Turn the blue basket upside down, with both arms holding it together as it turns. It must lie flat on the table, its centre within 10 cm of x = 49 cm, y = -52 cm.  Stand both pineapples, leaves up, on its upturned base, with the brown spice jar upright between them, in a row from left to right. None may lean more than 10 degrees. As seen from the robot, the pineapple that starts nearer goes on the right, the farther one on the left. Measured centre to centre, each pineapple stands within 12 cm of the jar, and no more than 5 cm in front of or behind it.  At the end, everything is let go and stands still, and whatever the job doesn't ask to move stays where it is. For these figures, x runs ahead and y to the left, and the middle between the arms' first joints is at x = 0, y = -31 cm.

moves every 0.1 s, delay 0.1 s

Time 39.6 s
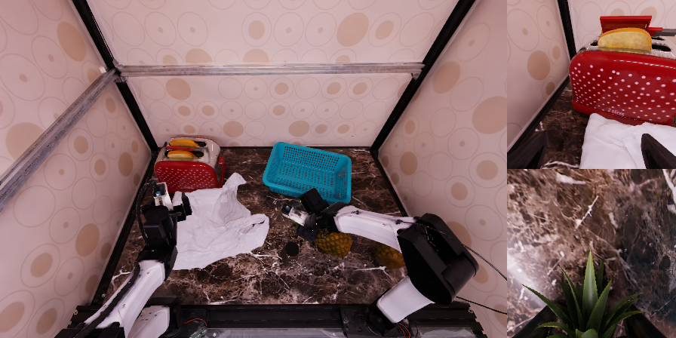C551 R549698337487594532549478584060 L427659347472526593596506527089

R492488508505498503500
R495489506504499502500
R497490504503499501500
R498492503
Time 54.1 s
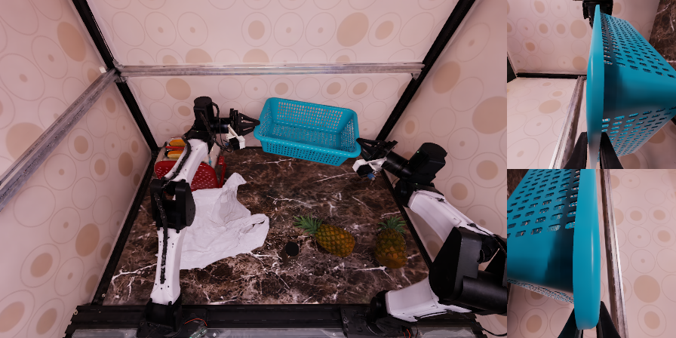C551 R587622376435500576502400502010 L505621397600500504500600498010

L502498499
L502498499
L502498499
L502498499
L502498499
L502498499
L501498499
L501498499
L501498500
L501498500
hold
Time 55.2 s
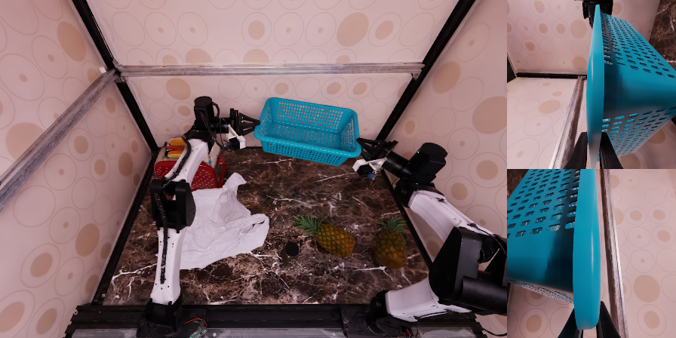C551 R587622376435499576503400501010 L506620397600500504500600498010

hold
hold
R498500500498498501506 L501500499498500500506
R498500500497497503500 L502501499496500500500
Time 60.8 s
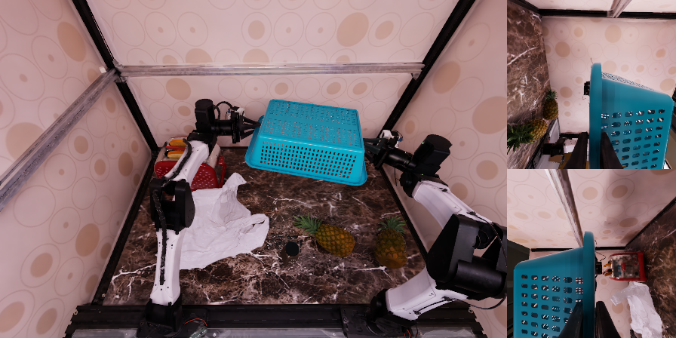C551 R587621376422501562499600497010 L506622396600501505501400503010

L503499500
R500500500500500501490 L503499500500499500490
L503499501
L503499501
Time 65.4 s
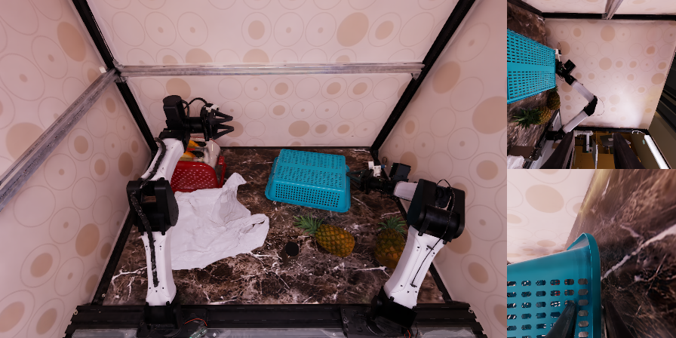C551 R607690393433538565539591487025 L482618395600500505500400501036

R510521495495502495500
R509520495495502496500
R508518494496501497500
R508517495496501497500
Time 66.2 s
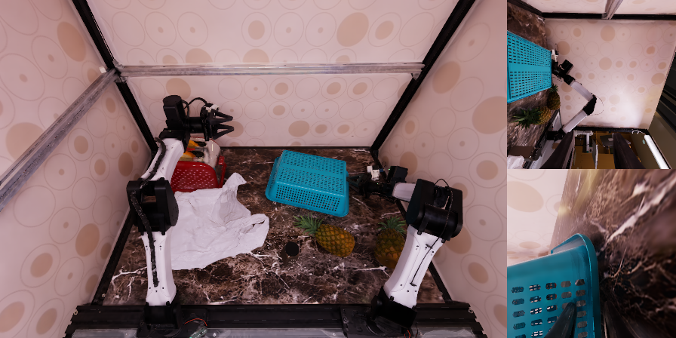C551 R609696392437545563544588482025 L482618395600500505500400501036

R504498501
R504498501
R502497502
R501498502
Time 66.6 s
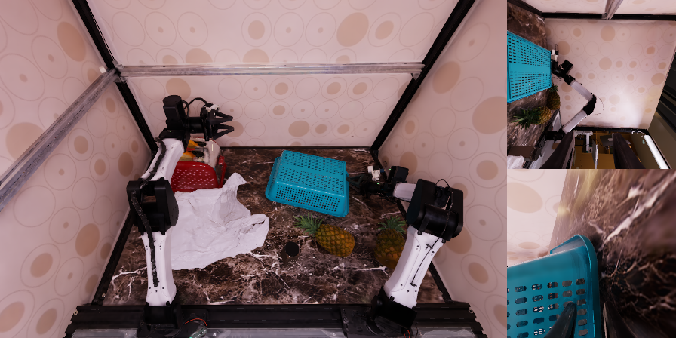C551 R610696392437545563545588482025 L482618395600500505500400502036

hold
hold
R498501499
R499501499
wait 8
R499501499
R505497492
R511493486
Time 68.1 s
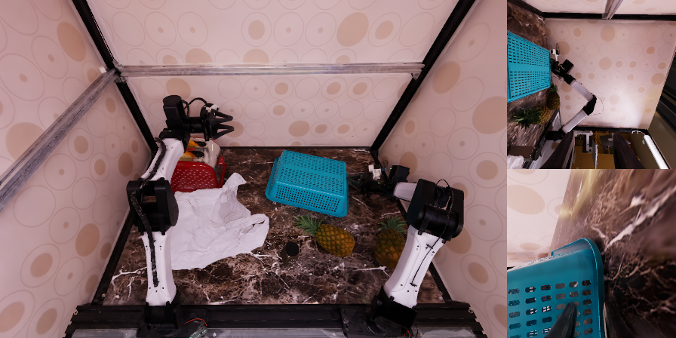C551 R610696392438545564545588483025 L482618395600500505500400502036

R516479468502496497500
R518463453505492492500
R501446442509488487540
R482433440513483484540
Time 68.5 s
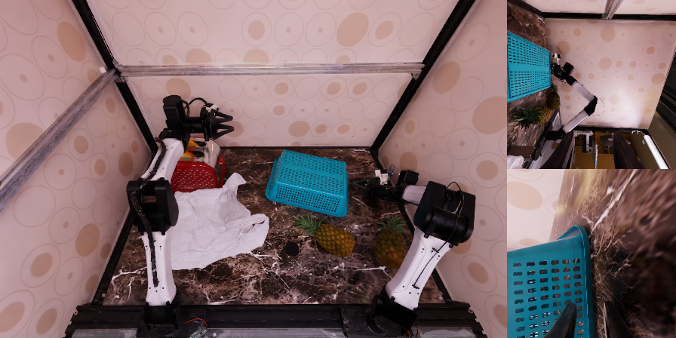C551 R616694383438546563547587483034 L482618395600500505500400502036

R461435438515480482533
R450444438515477481513
R444458434514477480507
R443466433513476479500
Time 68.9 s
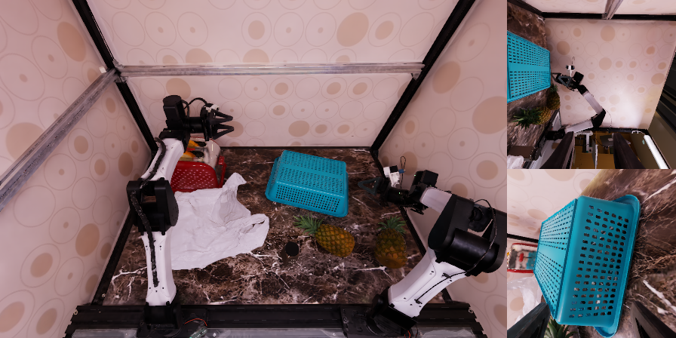C551 R608674365436548560562578504076 L482618395600500505500400502036

R444473430513477477500
R447478430514477475500
R448484428514477475500
R449488428513478475500
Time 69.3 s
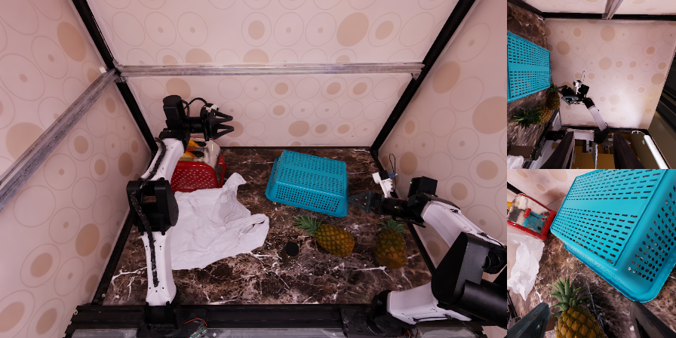C551 R590664345433552553573561532076 L482618395600500505500400502036

R450492428512479475500
R451494428512480475500
R453497428511481476500
R456500428509484477500
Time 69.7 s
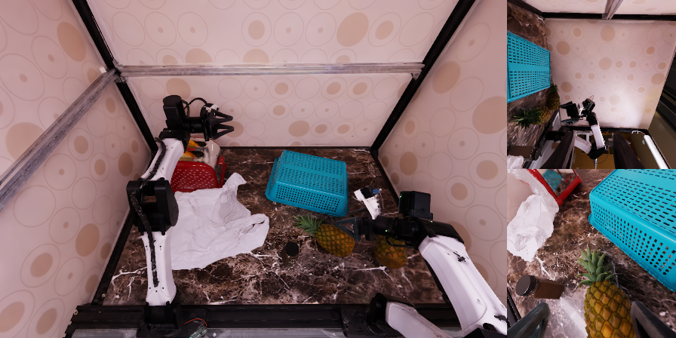C551 R571659323434558547573534559076 L482618395600500505500400502036

R457507431507487478500
R460512435506492479500
R467524458504499481500
R474532485505507483500
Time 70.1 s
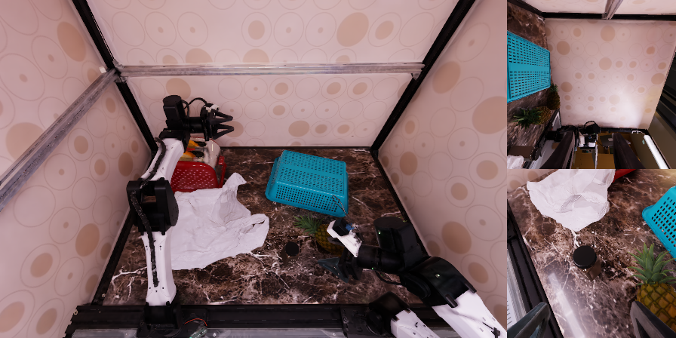C551 R550658296432565533552512585076 L482618395600500505500400502036

R489529515506516489500
R494517528508516495500
R499501528509514501500
R499491520508509503500
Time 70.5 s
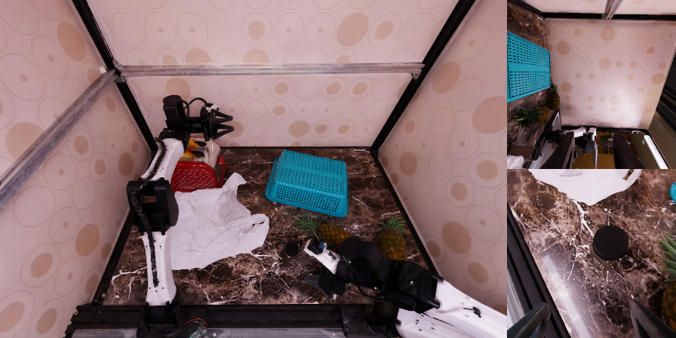C551 R544669293443575533554504584076 L482618395600500505500400502036

R500490514507507503500
R502492510505506502500
R502493508504505502500
R503494507504504502500
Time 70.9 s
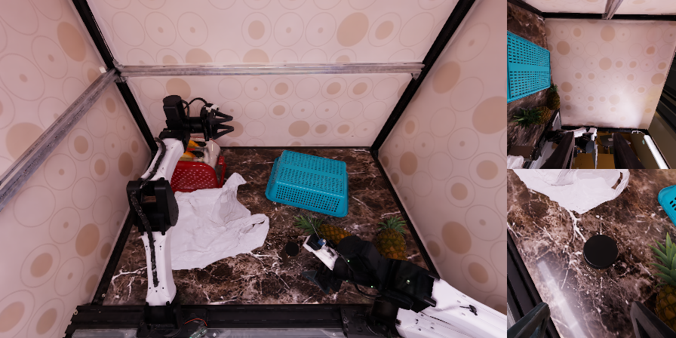C551 R543669296443573538557502582076 L482618395600500505500400502036

R502494505504503502500
R502497504502502501500
R501499502
hold
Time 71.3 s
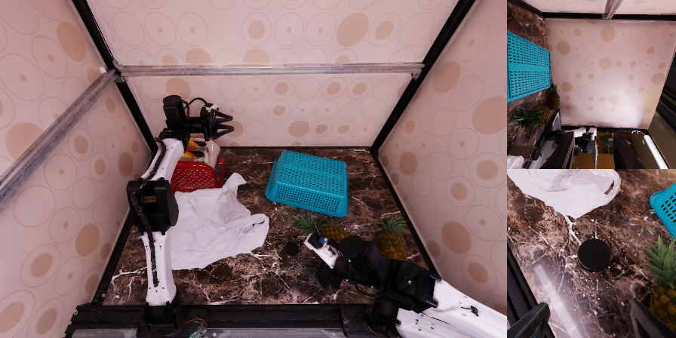C551 R543668297444572541560501580076 L482618395600500505500400502036

hold
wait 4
R497504503
R493508506
R484516514500501500500
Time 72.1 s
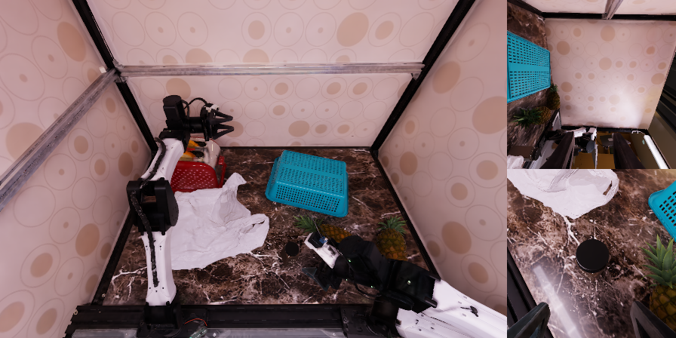C551 R543668298444571542560501580076 L482618395600500505500400502036

R476523520
R473525522
R473520522503500503500
R475510519504500505500
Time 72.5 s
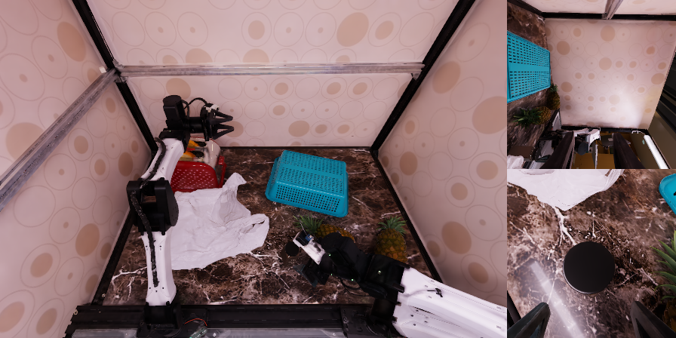C551 R539679302448576539561501579076 L482618395600500505500400502036

R477504517505500506500
R482501514504500505500
R486502510503500504500
R491500507502500503500
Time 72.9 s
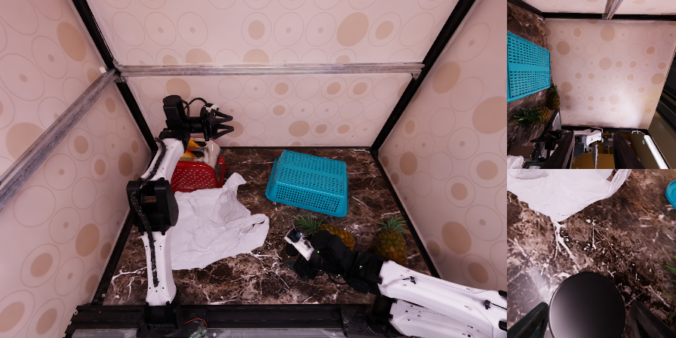C551 R533683306446574541561501579076 L482618395600500505500400502036

R495499504
R497498502501499501495
R499500501501499500495
R499501500500499500490
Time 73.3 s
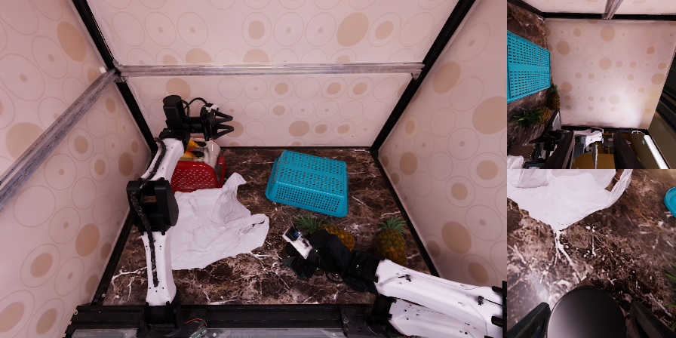C551 R531682308445572542561501579073 L482618395600500505500400502036

R499501500500499500490
R499501500500500500490
R500501500500500500490
R500501500500500499490
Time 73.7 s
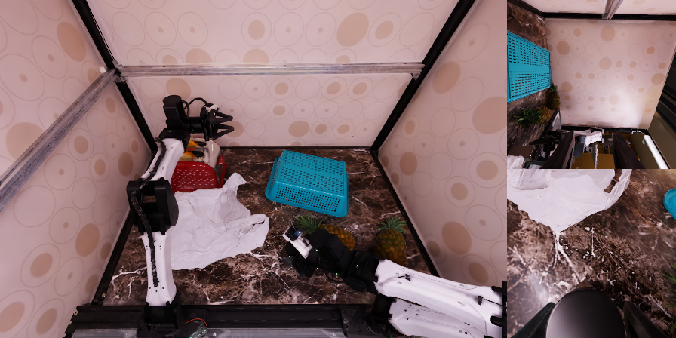C551 R531682308445571543562501579059 L482618395600500505500400502036

R500501499500499499490
R500501499500500499490
R500501499500499499495
R500501499500499500495
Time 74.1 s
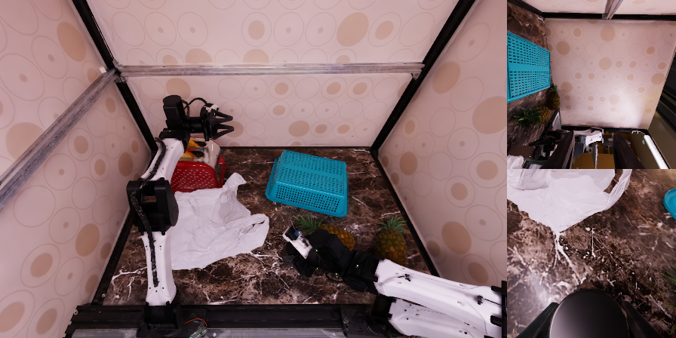C551 R531682308444571543562501579056 L482618395600500505500400502036

R501501500500500500495
R500501499500500499505
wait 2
R501491500
R501481500
R506462514
R510444529
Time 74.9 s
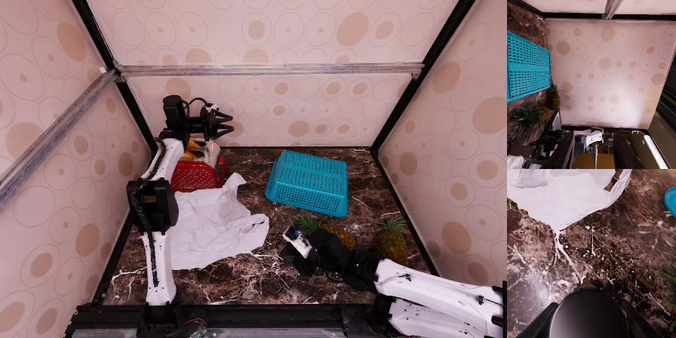C551 R532682308446574541561501579056 L482618395600500505500400502036

R514435552502500504500
R516436562503499505500
R517450563502505503500
R516460559501511502500
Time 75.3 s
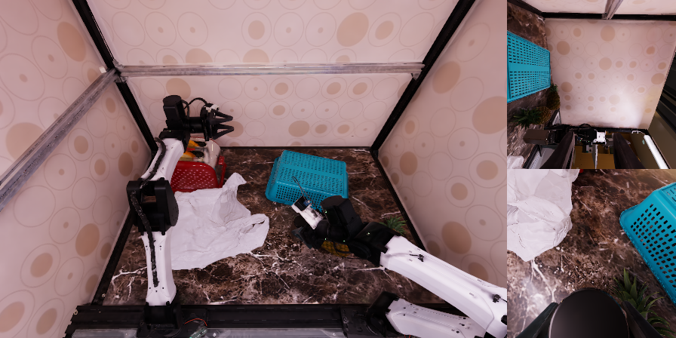C551 R540666326451573547569500572056 L482618395600500505500400502036

R515462557501518503500
R515460559503523504500
R519460563504529504500
R522460565505532504500
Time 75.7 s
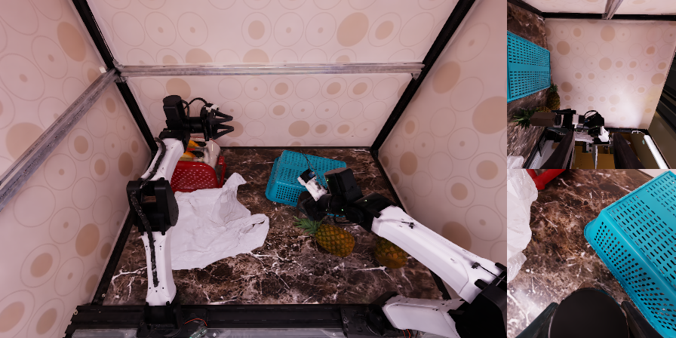C551 R545659345461575553580500559056 L482618395600500505500400502036

R526460570505534503500
R530459575505534503500
R533460579505526503500
R534462580505517503500
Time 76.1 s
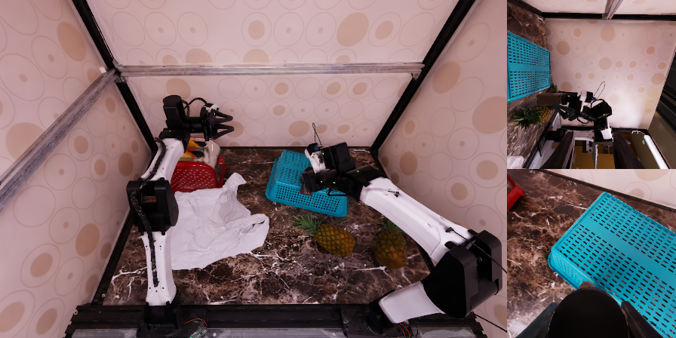C551 R552652367479575562594499533056 L482618395600500505500400502036

R531474570504509503500
R525484561504504502500
R512496536503500502500
R501501518503497502500
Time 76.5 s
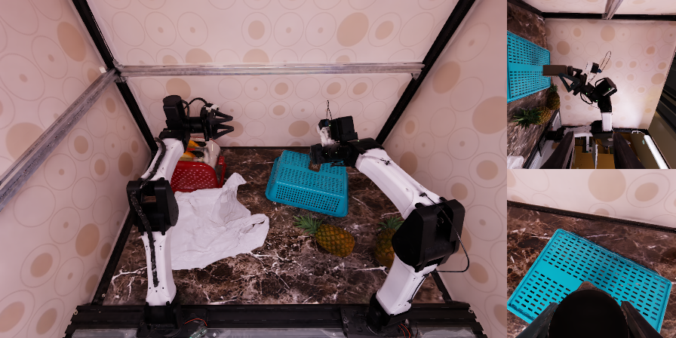C551 R564650390489574566598499518056 L482618395600500505500400502036

R494494506504496503500
R493487505506497503500
R494483507507498503500
R494481507507498503500
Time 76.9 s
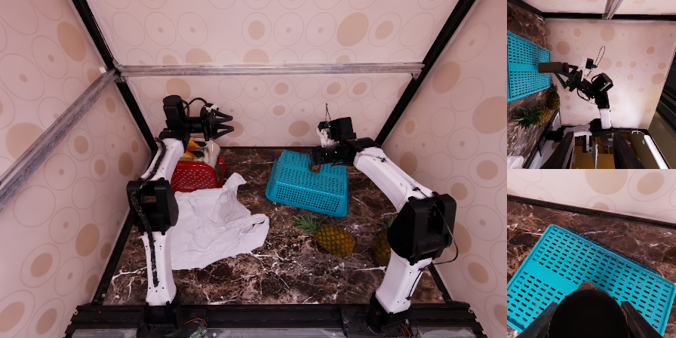C551 R565654391488577563598499520056 L482618395600500505500400502036

R494481507507498503500
R495481507507499503500
R495481507507499503500
R496483505506499502500
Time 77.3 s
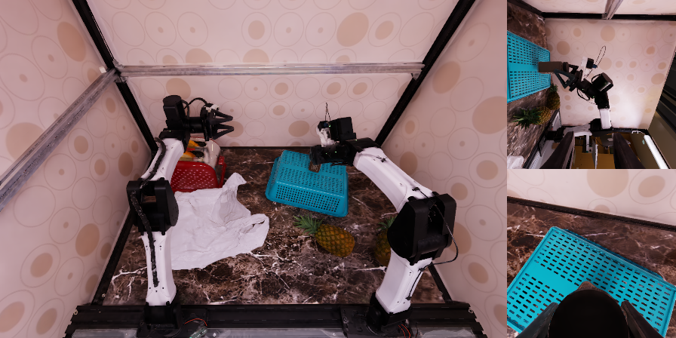C551 R564653392487575564598500520056 L482618395600500505500400502036

R498485503504500502500
R499488501503500501500
R499489500
R499489500
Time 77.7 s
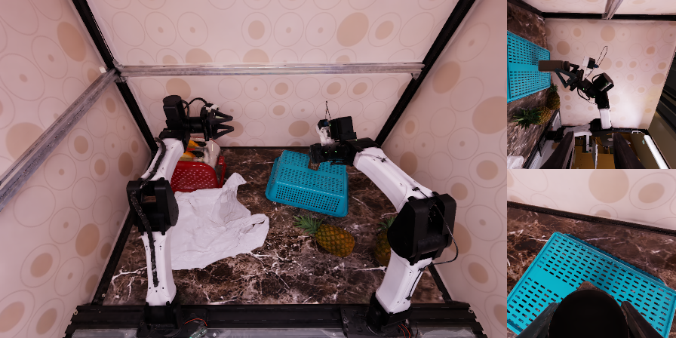C551 R564652393486574566598500521056 L482618395600500505500400502036

R499489500
R500491500
R500494499
hold
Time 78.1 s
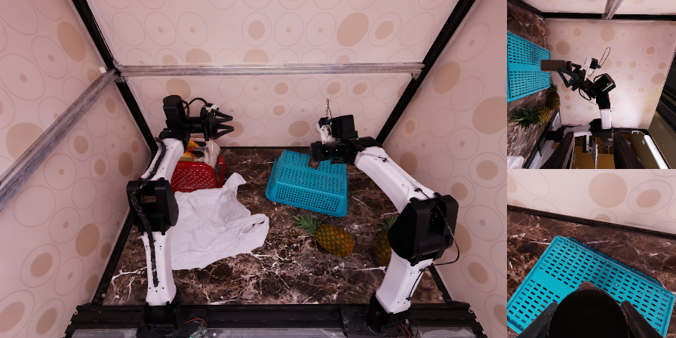C551 R564649393485572568598500521056 L482618395600500505500400502036

R500502500
R500503500
R500503500
R500503499
R500504499
R500504499
R500504499
R500504499
R500504499
R500509499
R500513499
R501521500
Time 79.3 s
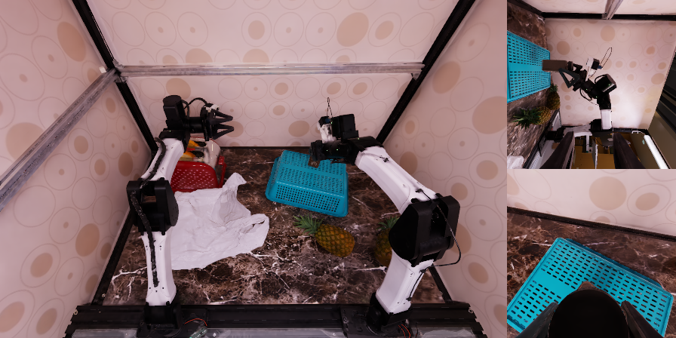C551 R563649393485572568598500521056 L482618395600500505500400502036

R501528500
R500526500
R500520502
R500510504
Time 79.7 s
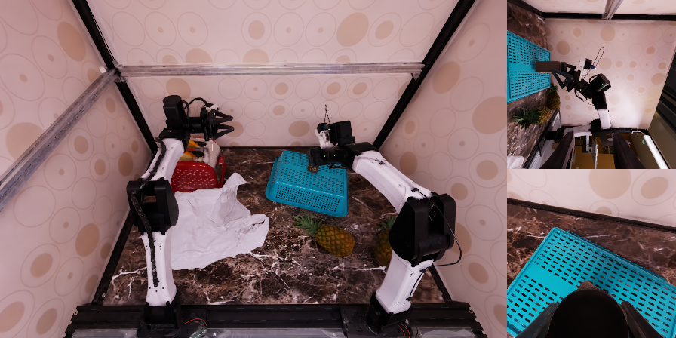C551 R564656392486574566598500521056 L482618395600500505500400502036

R500505504
R500506501501500500514
R501506501501500500505
R501507499
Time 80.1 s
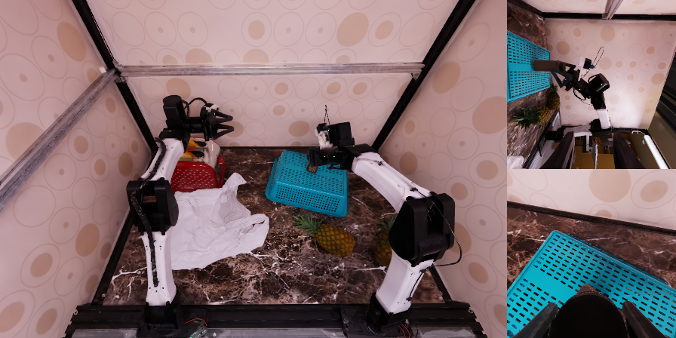C551 R563656394485571568598500521063 L482618395600500505500400502036

R502511496497500499495
R502513495496500499500
R502511496496500499500
R502511496496500499500
